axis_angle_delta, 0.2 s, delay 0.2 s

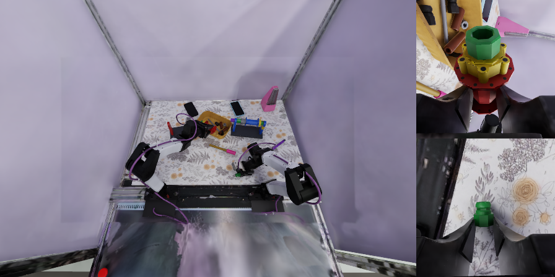R 118 -168 25, -22 64 -73, 95 30 -2, 27. L 372 13 160, 74 -54 -41, 33 -24 91, 34. Camera -174 11 958, 51 2 -86, 1 -100 -2

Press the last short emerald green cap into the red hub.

right position: 6.3 3.1 6.0; rotation: 0.01 -0.07 -1.00 16.7; gripper: 0.0
left position: 0.0 0.0 0.0; rotation: -0.59 -0.81 0.02 0.1; gripper: 0.0
